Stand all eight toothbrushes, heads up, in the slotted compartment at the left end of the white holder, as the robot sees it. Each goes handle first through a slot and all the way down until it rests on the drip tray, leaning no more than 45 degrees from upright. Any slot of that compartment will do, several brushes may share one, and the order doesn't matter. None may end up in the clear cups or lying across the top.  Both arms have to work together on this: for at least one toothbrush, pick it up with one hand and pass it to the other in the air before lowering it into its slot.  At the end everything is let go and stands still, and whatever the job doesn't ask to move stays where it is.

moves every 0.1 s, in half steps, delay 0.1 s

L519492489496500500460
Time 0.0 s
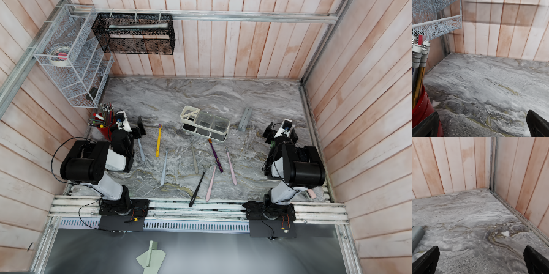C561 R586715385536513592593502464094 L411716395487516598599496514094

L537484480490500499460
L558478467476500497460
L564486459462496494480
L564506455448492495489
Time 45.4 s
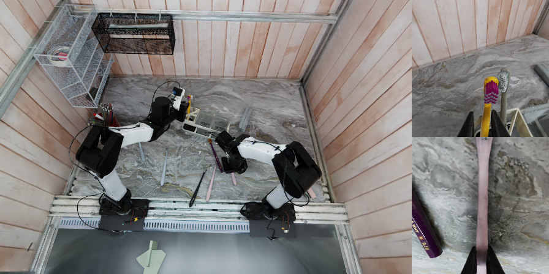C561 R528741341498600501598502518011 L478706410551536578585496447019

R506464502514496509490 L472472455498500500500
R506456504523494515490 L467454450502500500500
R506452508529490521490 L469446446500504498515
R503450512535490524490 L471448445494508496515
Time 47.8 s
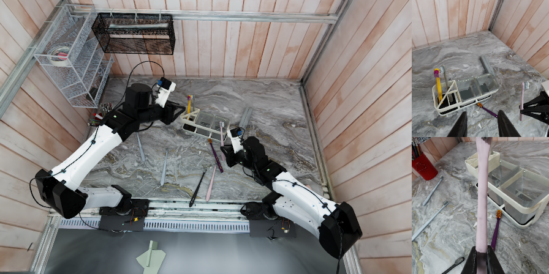C561 R512707355435544562576529559011 L477668375570546554569473433033

R434384547537496528490 L504494496
R437378551533500526490 L502498496
R433382552529504523490
R421390554523502519490
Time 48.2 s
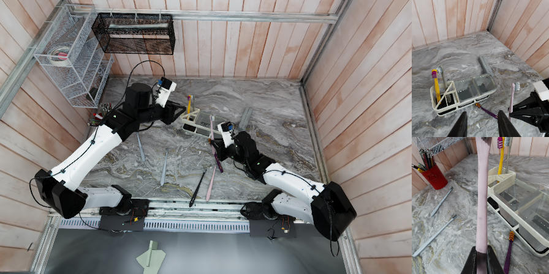C561 R502701361431537563573527563011 L478668375571546553569472433033

R440406543519504519490
R452416541517506517490
R458424538515506517490
R454426538515504515490
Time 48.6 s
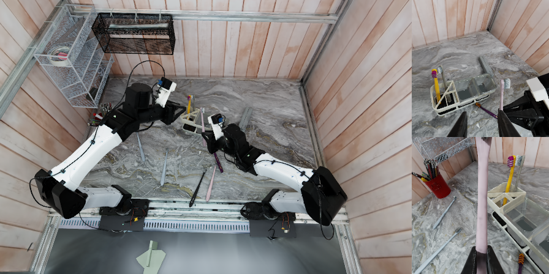C561 R494696366431535564573526564011 L478668375571546553569472433033

R458426534515504517490
R465428526515502517490
R469432524515502517490
R473434523515502517490
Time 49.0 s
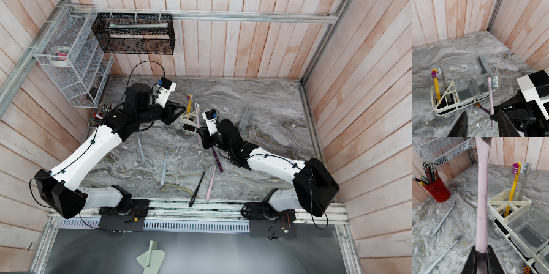C561 R490695370432535564573526563011 L478668375571546553569472433033

R473436523513502515490
R473436523513502515490
R471434524515502517490
R473438521513502515490
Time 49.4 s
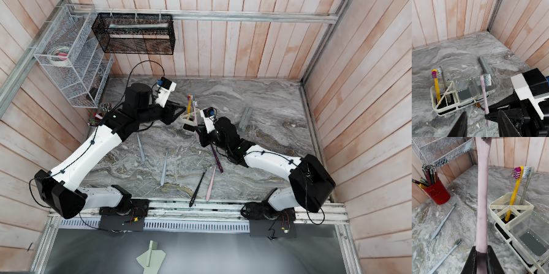C561 R488695372432535564573526563011 L478667375571546553569473433033

R477440517513502515490
R481438513513502515490
R485438511513502515490
R486440509513502515490
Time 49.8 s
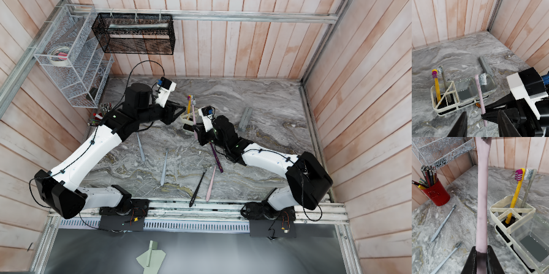C561 R487695373432535564573526563011 L478667375571546554569473433033

R486440509513502515490
R486440509513502515490
R488444509513502515490
R492460506509500512490
R498478502504500506490
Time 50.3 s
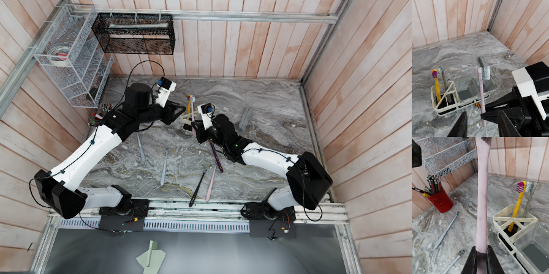C561 R485689374430528566572527564012 L478667375571546554569473433033

R500490500
R502496498
R502496498
hold
hold
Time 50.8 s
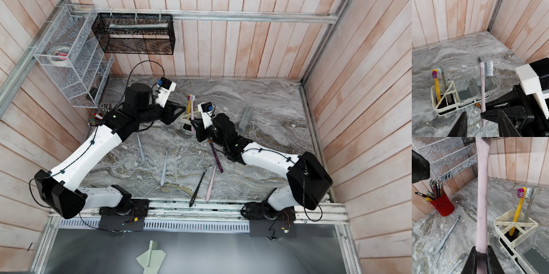C561 R485687374430526566571528564012 L478667375571546554569473433033

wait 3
R500504500
R500504500 L508504508
R500506500 L515508513
R500506500 L527514523
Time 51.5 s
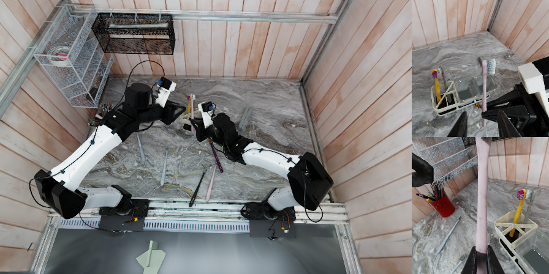C561 R485687374430526567571528564012 L478667375571546554569473433033

R502506500 L536522530
R500506500 L529520527
R500504500 L527516525
L525510523
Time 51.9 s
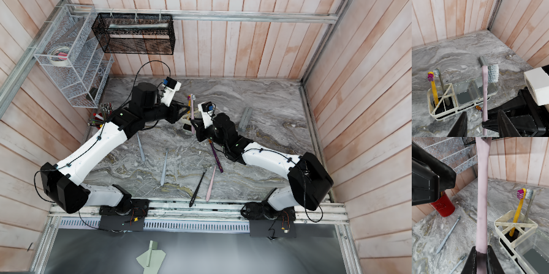C561 R485687374430526566571528564012 L482670378570547553569473433033

L525510521
L523512519
L521510517
L517506515
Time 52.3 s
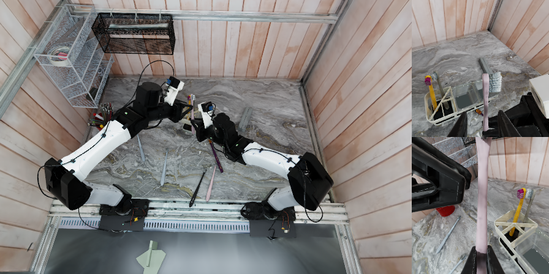C561 R485687374430526566571528564012 L484672380571546553569473433033

L517508515
L517510515
L519512515
L519512515
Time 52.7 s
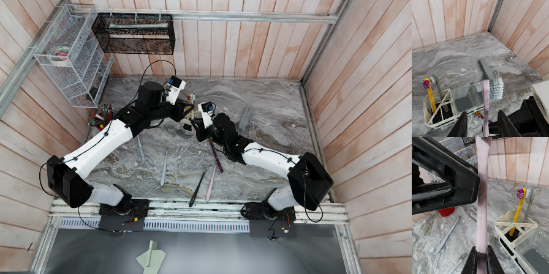C561 R485687374430526566571528564012 L486672381571546554569473433033

L517510511
L512506509
L510504507
L508506508
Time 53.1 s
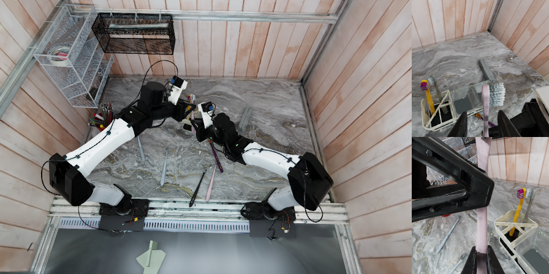C561 R485687374430526566571528564012 L487673382571546554569473433033

L508506508
L508508508
L506506506
L504504504
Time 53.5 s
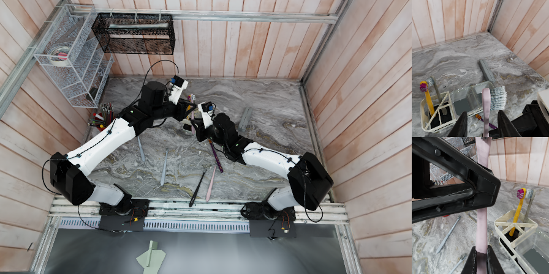C561 R485687374430526566571528564012 L487674382571546554569473433033

hold
hold
hold
hold
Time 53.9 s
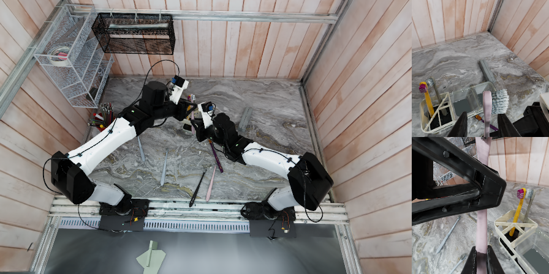C561 R485687374430526566571528564012 L488673383571546554569473433033

hold
hold
L500500500498502500466
L500500500498502500466
L500500498498502500486
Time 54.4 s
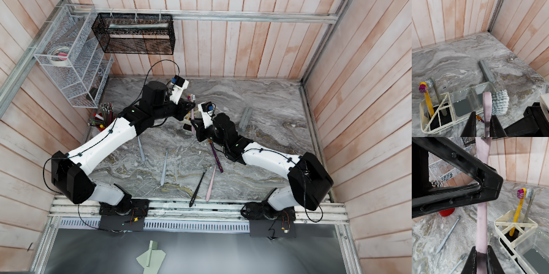C561 R485687374430526567572528564012 L488673382572546552568472432004

L496504500
L496504500
L496502500
R500502500500500500531 L496502500
R500500500500500500531 L498504498
R511506487498500496525 L498504498
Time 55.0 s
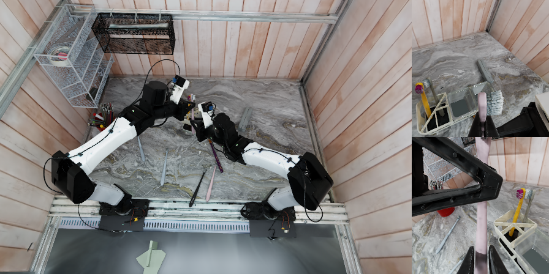C561 R485687374430526567572528564041 L488673382572546552568472432004

R523512477494500494500 L498504498
R540490462498500496500
R551468449502500502500
R542466458
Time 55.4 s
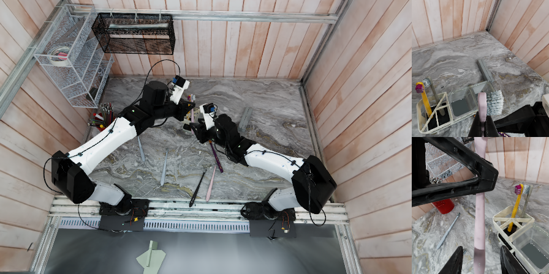C561 R489685370430527566572528564042 L488673382572546552568472432004

R533482470496502496493 L495488516504496502496
R523510479487506485493 L492476532508492502496
R527530477479508475495 L487466561518484505496
R533524472477512473500 L482466581524478507496
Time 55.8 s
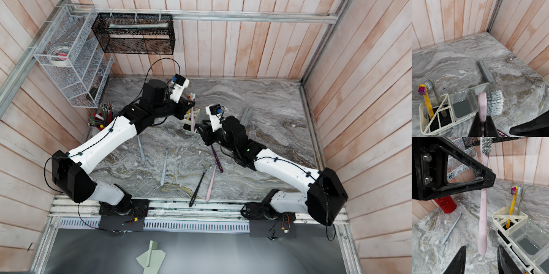C561 R492684366432532566573527563035 L488671385570545555569475433004

R533514478481512479500 L484476571522478507496
R539532478479514475500 L482484579526476507496
R543554478476514471500 L482482587530476506496
R539552478479512473500 L484480581530480504496
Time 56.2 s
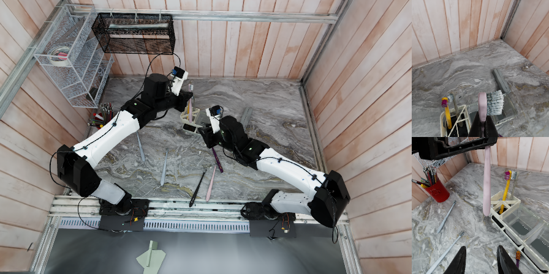C561 R496687363439545565579524557035 L485671396561543566577485438004

R539560478479514473500 L484482579530480502496
R541566478478514471500 L486482571530480502496
R535558482481514475500 L491482559526484501496
R537572484479514473500 L491492553520488499496
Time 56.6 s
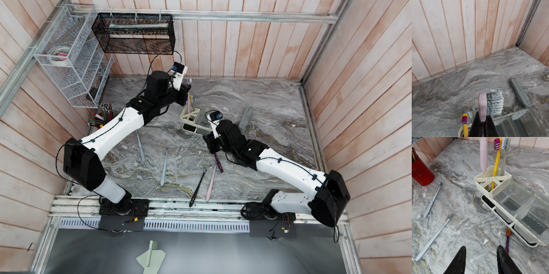C561 R501696360449559562584519550035 L483671406553538576583494444004

R537582482478514471500 L490498549514492499496
R535576482481514473500 L490498543510494497496
R537580480479514473500 L496498530508496498496
R537578482479512473500 L501488520508498496496
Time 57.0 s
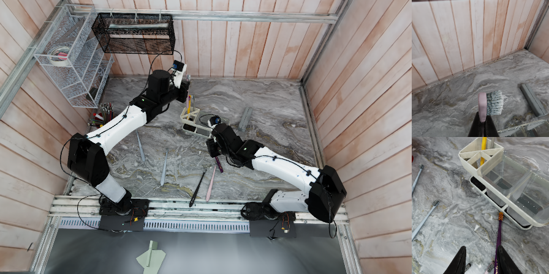C561 R504705359459570559589514544035 L482674411550537578585497447004

R537576482481512475500 L503480512510500495496
R533562484485510479500 L503480512508500496496
R531552484487510481500 L503482510508500496496
R527544487489508481500 L501484510506500496496
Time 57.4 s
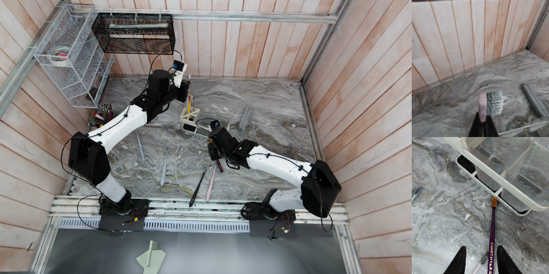C561 R507714358468578554591510539035 L482673412551535579585497447004

R525542487489508483500 L500486508506500496496
R523536487489506483500 L500492506
R523530487491506484500 L502496502
R521526489491506484500
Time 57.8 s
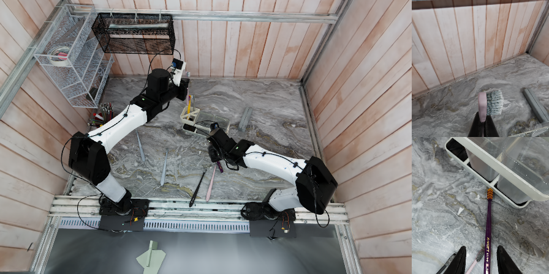C561 R508719357474582551593507537035 L482671413551532580585497447004

R519524489491506486500
R520522491491506484500
R516514493495504488500
R512506495498504492500
